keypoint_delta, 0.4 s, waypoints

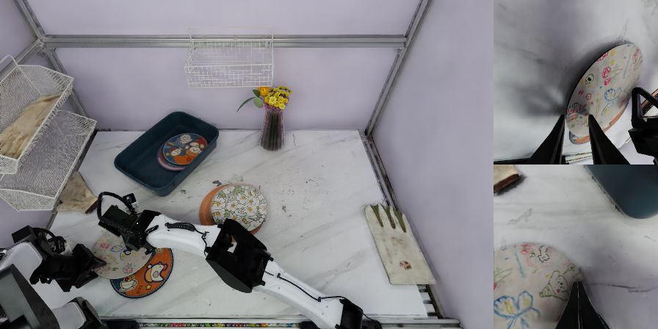R -321 806 413, -28 82 49, 88 2 47, 0. L -420 798 295, 29 91 30, 57 -42 70, 31. Camera 824, 0 76 64, 100 0 0

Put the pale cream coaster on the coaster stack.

R497499494497503495496503495 L487487482537437543552461567
